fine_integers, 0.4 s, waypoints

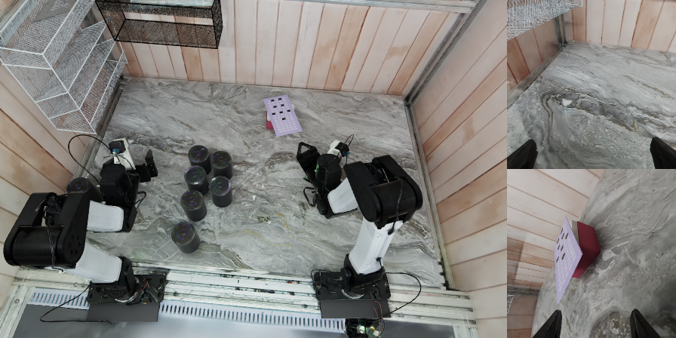R 407 -210 58, 93 19 -32, -19 -49 -85, 55. L 369 324 94, 95 12 -27, 14 -99 4, 93. Camera -120 -24 871, 49 -2 -87, -2 -100 1
40666,-21035,5797,-18842,9242,-11925,5480,36910,32401,9421,-24566,-2091,-18639,9300

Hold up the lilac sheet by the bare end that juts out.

43828,-17567,6417,-14569,11403,-9445,5356,36913,32405,9430,-24561,-2093,-18643,9300
